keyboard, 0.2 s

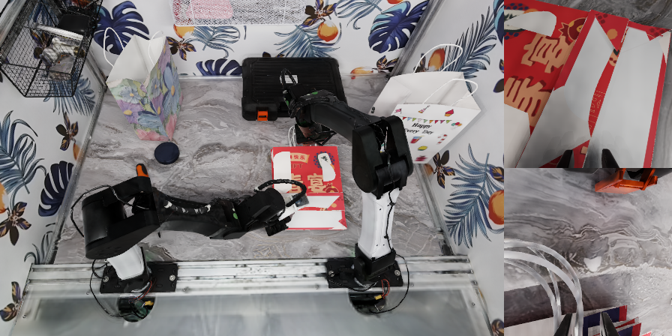R 211 777 554, 35 90 26, 93 -36 -2, 22. L 104 779 308, 66 64 39, 36 19 -91, 23. Camera 837, 0 87 50, 100 0 0

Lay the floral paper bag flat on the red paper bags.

R> a10 r25 s8 q1 L> a28 r28 w29 i4 q8 l2 z10
